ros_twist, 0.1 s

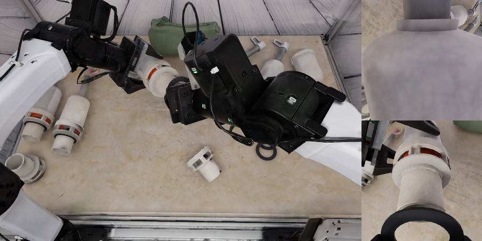R 275 4 292, 56 47 -69, 44 -87 -23, 63. L 394 89 231, 28 -67 -68, 58 -45 68, 71. Camera 5 1 695, 47 2 -88, 1 -100 -1

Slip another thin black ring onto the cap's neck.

right_twist: {linear: {x: 0.012, y: 0.040, z: -0.072}, angular: {x: -0.06, y: 0.60, z: 0.46}}
right_gripper: {position: 0.047}
left_twist: {linear: {x: 0.000, y: 0.000, z: 0.000}, angular: {x: 0.00, y: 0.00, z: 0.00}}
left_gripper: {position: 0.054}
